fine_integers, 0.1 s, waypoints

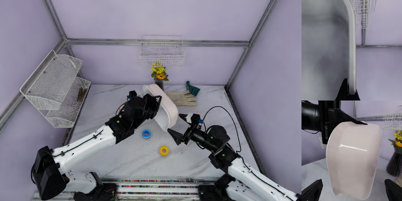R 238 -79 278, 59 81 -1, 81 -59 -4, 95. L 325 0 352, 80 -57 -18, 10 -16 98, 3. Camera -139 36 880, 65 0 -76, 1 -100 0
23753,-7899,27803,-16678,-8092,-16292,9523,32460,14,35178,16363,7693,7390,266

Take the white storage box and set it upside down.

24961,-6400,27780,-16596,-8091,-16363,9522,32469,15,35137,16389,7597,7299,0
